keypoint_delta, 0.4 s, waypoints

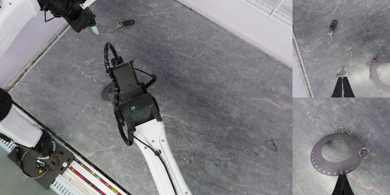R -60 650 193, -19 89 41, 93 4 36, 2. L -171 584 408, 32 92 24, 63 -1 -78, 1. Camera 769, 0 96 27, 100 0 0

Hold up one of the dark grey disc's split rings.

R499490500506497509498495507 L501499501496500502502500495
